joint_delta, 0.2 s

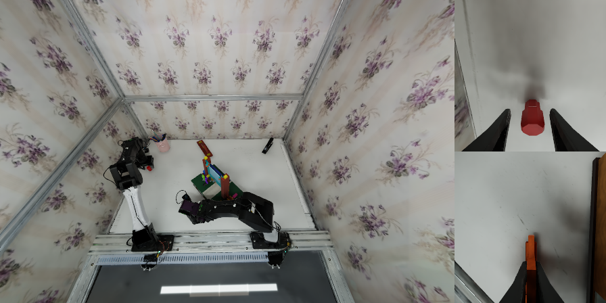R joints 75 111 70 -26 12 28, 146 102 30, 32 32 -89, 71 -71 0, 9. L joints 20 146 132 -76 -1 8, 460 475 28, 1 1 -100, 20 -98 -1, 52. Camera -128 -71 883, 65 -1 -76, -2 -100 0

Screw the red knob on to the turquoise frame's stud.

R502499497501500500491 L498503503493504497499
